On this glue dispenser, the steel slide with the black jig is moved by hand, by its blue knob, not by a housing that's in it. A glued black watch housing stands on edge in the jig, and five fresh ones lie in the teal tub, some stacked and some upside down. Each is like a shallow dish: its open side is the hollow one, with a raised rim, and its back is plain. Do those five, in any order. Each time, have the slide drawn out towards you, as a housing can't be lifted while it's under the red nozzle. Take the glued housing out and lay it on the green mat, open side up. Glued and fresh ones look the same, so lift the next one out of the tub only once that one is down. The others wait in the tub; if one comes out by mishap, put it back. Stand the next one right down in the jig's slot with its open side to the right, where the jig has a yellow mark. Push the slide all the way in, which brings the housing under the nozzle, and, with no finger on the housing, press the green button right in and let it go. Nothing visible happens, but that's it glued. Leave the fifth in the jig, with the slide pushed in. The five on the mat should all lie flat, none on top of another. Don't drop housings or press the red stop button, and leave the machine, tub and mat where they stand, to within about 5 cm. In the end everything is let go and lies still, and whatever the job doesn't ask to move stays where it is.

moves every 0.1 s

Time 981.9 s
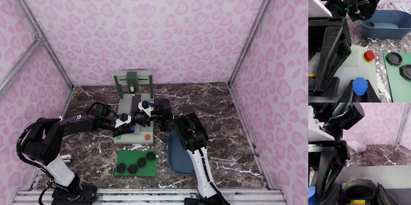C550 R464695388400506501501505600051 L466699369588547503503500400019

R499455500 L500500498
R499446501503500501490
R509446502503502499490
R519451503503504497490
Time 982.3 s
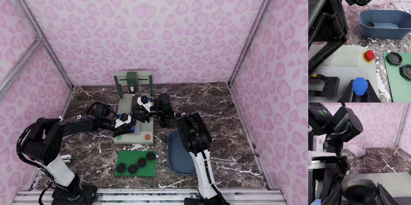C550 R464685389400506501502505600051 L466699369588547503503500400019

R531466494501508490490 L500500498
R539479485499510485490
R534491483498509486490
R531502475497509484490 L500500498
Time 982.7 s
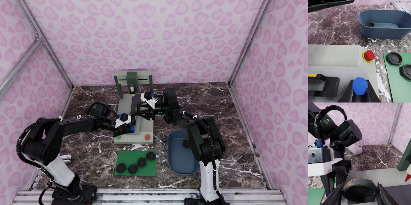C550 R472676386402517510510503599051 L466699369588547503503500400019

R529512469495509481490
R527514470494508483490
R528508468496508483490
R531506466496509482490 L500500498
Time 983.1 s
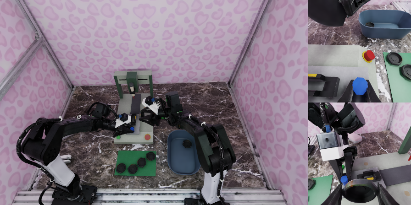C550 R479679378407533516519506598051 L466699369588547503503500400019

R528507469496508484490 L500500498
R530506468496509483490
R531508466496509481490
R528510468495508483490
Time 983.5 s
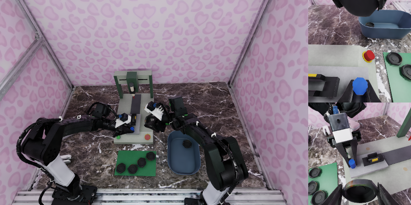C550 R487680370416549523529506595051 L466699369588547503503500400019

R529510465494509482490 L500500498
R529513462493509480490
R523513466494507484490
R520514465493508483490
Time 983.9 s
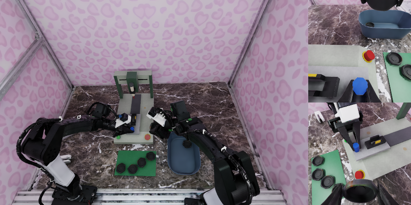C550 R494682361427563527538504592051 L466699369588547503503500400019

R520517464491510482490 L500500498
R519521459488512480490 L500500498
R520521459486514479490 L500500498
R518522461485516479490
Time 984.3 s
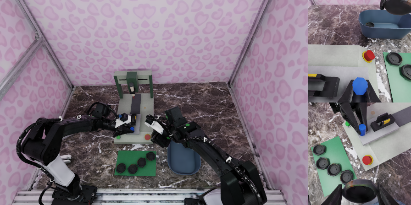C550 R496686351443578526547504588051 L466699369588547503503500400019

R517525463484518479490 L500500498
R515524464484519480490 L500500498
R513522467484520480490
R511522469484520481490
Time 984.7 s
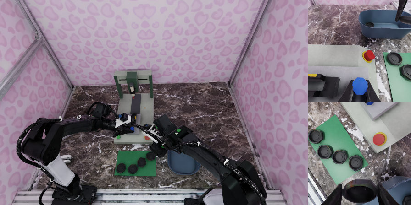C550 R497693340463591520559506580051 L466699369588547503503500400019

R508522472484520481490
R507521472484520482490 L500500498
R507519472485520482490 L500500498
R506518471485521482490
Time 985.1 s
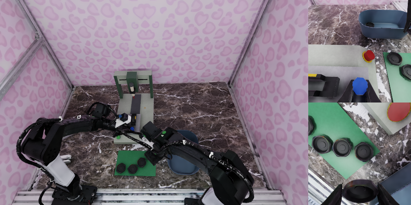C550 R496701331482598509572507569051 L466699369588547503503500400019

R506518471485520481490
R501521473485519482490
R499523475486518483490
R501516481490514488490
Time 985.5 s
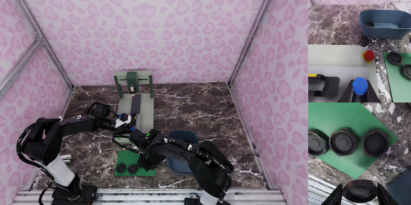C550 R493709324499600497582503557051 L466699369588547503503500400019

R499513489494510492490
R497509495497507495490
R494509498498504497490 L500500498
R495508497498502498490 L500500498
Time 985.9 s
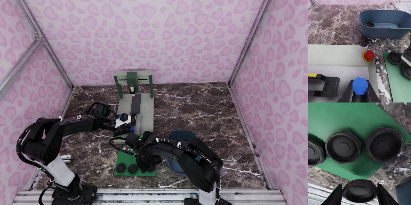C550 R490713323503600494586500552051 L466699369588547503503500400019

R498508497 L500500498
R500506498
R500507498
R502506496 L500500498
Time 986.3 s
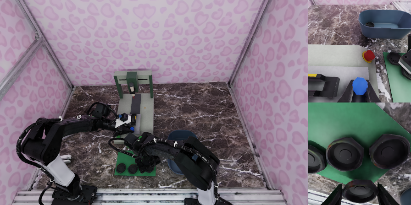C550 R489715324503600494586501551051 L466699369588547503503500400019

R504507495
R505508494
R507510493498500497490 L500500498
R509509492497500497490
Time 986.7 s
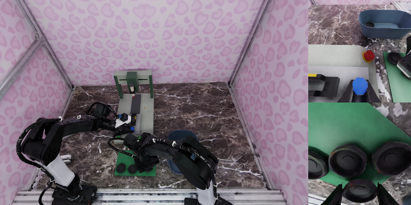C550 R487717325501600495586501551051 L466699369588547503503500400019

R510507491497500496490
R511504492497501496490
R510504492497500497490 L500500498
R510504492497500497490 L500500498
R511503492497500497490
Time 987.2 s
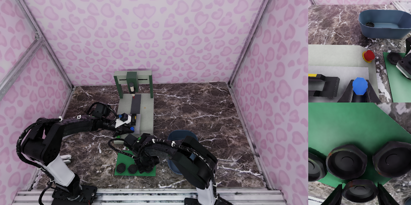C550 R488718324502600495586501551051 L466699369588547503503500400019

R510502493497500497490
R507500495498500498490 L500500498
R504499497
R503499498
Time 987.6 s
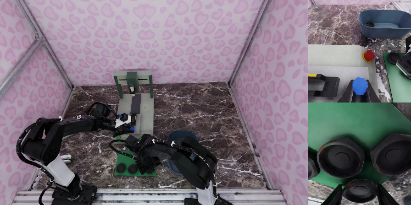C550 R489719323504600493586500551051 L466699369588547503503500400019

R502499499
L500500498
hold
R500498501
R500498501
R499498501
R499498501
R499498501
hold
L500500498
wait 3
L500500498
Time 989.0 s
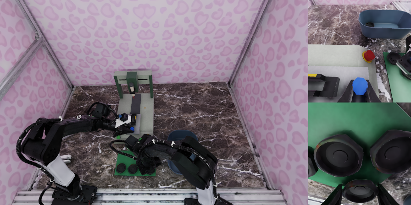C550 R490719323505600493586500551051 L466699369588547503503500400019

hold
hold
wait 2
R500500500500500500514 L500500498
R500500500500500500511 L500500498
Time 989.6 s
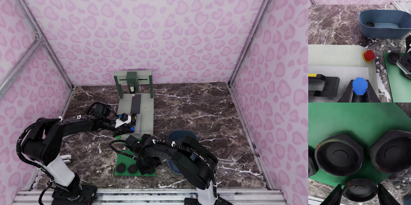C550 R490719323505600493586500551057 L466699369588547503503500400019

R500500500500500500508
hold
hold
hold
R500490500 L500500498
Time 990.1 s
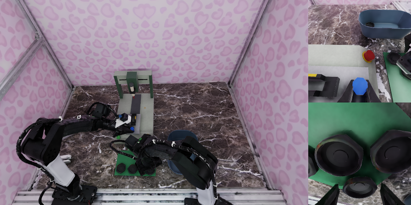C550 R490718323505600493586500551062 L466699369588547503503500400019

R501481499 L500500498
R501470500501502500500 L500500498
R502464501501503500500 L500500498
R509463502502511499500 L500500498
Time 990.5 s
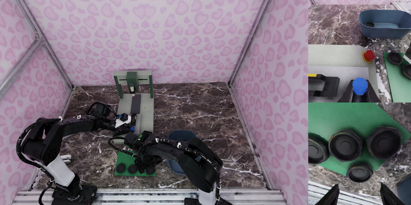C550 R490710323503600494587500550062 L466699369588547503503500400019

R517465502502518498500 L500500498
R523471503502523497500
R525475508502527497500
R525482512503528497500 L500500498
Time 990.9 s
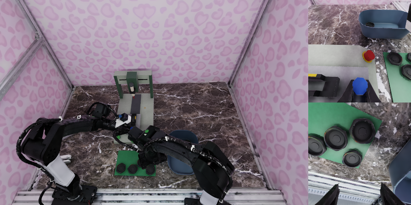C550 R495700323502600495595500531062 L466699369588547503503500400019

R524487514504528497500 L500500498
R524493517504528497500 L500500498
R525498518504528497500
R526502519504528496500 L500500498
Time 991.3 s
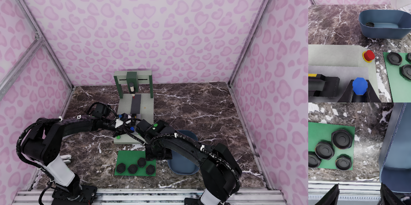C550 R502697328501600498600499503062 L466699369588547503503500400019

R527505519504527496500 L500500498
R527506519504527496500 L500500498
R526506520505527496500 L500500498
R525506521506527497500
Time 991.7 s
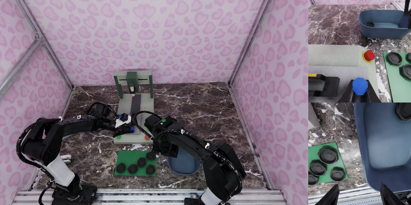C550 R509697333504600500597496476062 L466699369588547503503500400019

R525506522506527497500 L500500498
R526506522506528497500
R526506523506528497500
R526507522506528497500 L500500498
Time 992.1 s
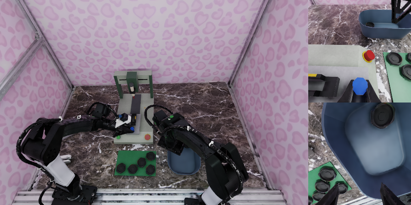C550 R517698340505600503587497450062 L466699369588547503503500400019

R526507522505527497500 L500500498
R524507521505526497500
R522507519504523496500
R518507516504519496500
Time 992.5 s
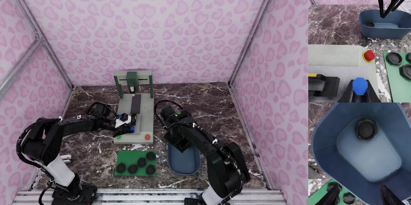C550 R523698345507600505572499430062 L466699369588547503503500400019

R512507512503513497500 L500500498
R510507512502511497500 L500500498
R510508511501510497500 L500500498
R511508512501510496500 L500500498
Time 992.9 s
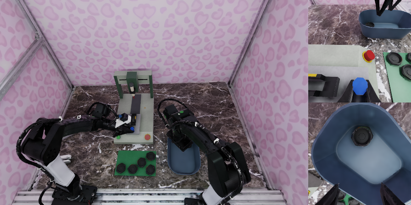C550 R526698346508600506564500423062 L466699369588547503503500400019

R511508512501510496500
R511508513502510496500
R510507514502510497500 L500500498
R508506513502508497500
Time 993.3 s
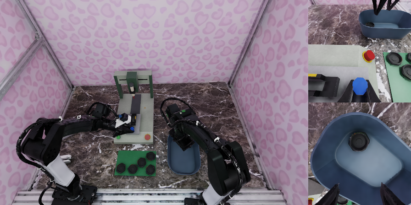C550 R528699348509599506557500418062 L466699369588547503503500400019

R506506511501505497500 L500500498
R504505510501503497500 L500500498
R503505509501502497500
R503505509501502497500
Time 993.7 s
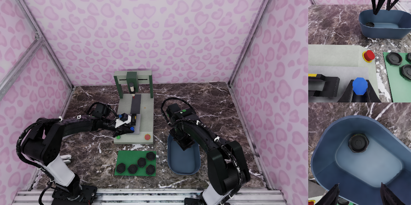C550 R528699348509599506555500417062 L466699369588547503503500400019

R503505509501502497500 L500500498
R503505507501502498500 L500500498
R502503505
R501501502 L500500498
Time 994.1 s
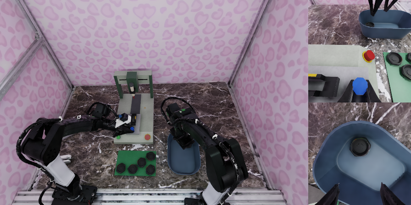C550 R529700350511599507554500416062 L466699369588547503503500400019

hold
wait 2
L500500498
R509511504
R517520508 L500500498
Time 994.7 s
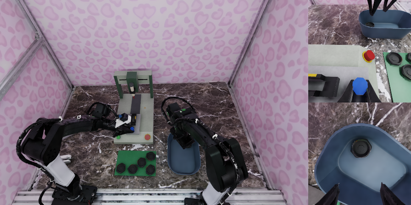C550 R530701352511599508552501415062 L466699369588547503503500400019

R517520507
R515524504498497499500
R511522504499496500500
R510521503499496500500 L500500498
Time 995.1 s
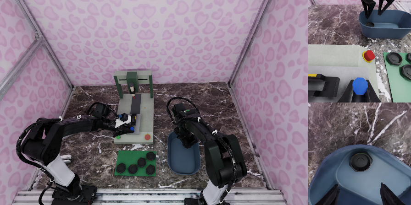C550 R535707355512599507551500414062 L466699369588547503503500400019

R509521501499497500500 L500500498
R506518500499496500500
R504517499499496500500 L500500498
R503513498499497500500
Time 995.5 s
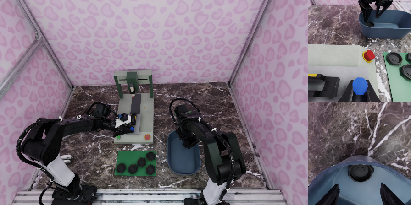C550 R537711356512599508552500414062 L466699369588547503503500400019

R502512498499497500500
R502512497499497500500 L500500498
R503514496498497500500 L500500498
R504515496498498500500 L500500498
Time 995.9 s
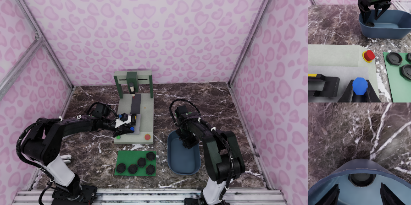C550 R538714357512599509552501415062 L466699369588547503503500400019

R504513496498498500500
R502510495498498500500 L500500498
R501507495498497500500
R501506494498497500500
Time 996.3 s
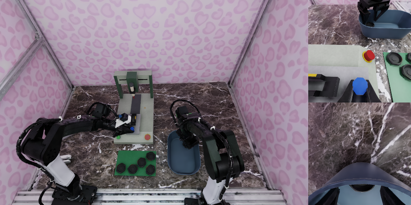C550 R538715357512599509552501415062 L466699369588547503503500400019

R501506493497498500500
R501506493497498500500
R501505494497498500500
R500503495 L500500498
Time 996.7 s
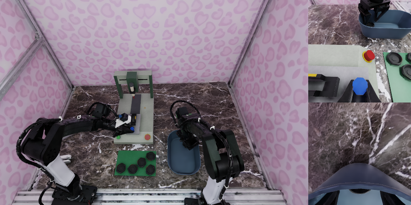C550 R539716356512599507554500416062 L466699369588547503503500400019

R500501497 L500500498
R499501498
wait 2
R499503499 L500500498
R500506499 L500500498
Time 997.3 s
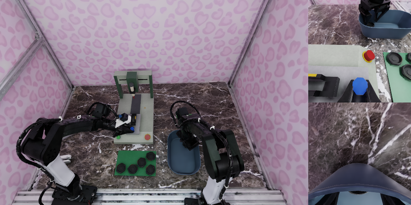C550 R539717355512599506554499416062 L466699369588547503503500400019

R500507500
R500508501
R499507503
R499506503 L500500498
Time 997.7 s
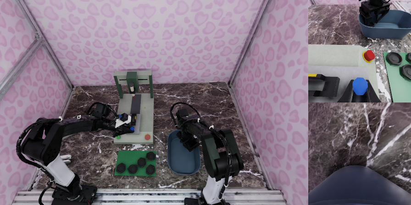C550 R539719355512599505554498416062 L466699369588547503503500400019

R499505503
R499502504
R499501503 L500500498
R499500503
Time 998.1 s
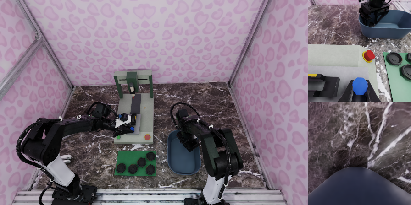C550 R539720355512599506554498416062 L466699369588547503503500400019

R499500502
R499500502
R499500502
hold
L500500498
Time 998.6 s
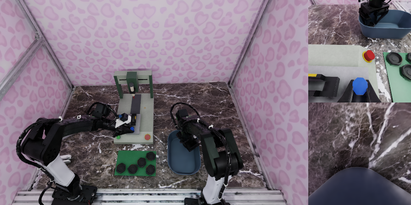C550 R539720356512599506554499416062 L466699369588547503503500400019

L500500498
L500500498
R500500500501500500476 L500500498
R500500500501500500476
R500500500500500500487 L500500498
